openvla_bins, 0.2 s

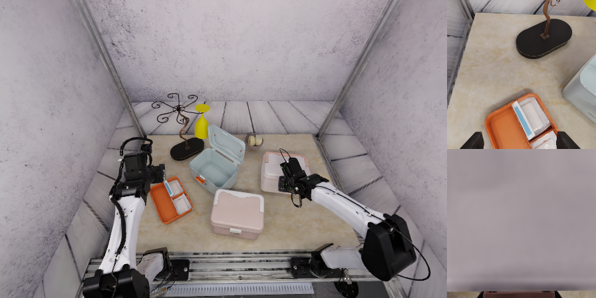R 293 162 871, 10 14 99, 99 10 -11, 43. L -285 84 786, -7 -15 99, 100 -6 6, 59. Camera 900, 1 -65 -76

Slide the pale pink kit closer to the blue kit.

128 130 128 151 131 127 111 128 128 128 128 128 128 167
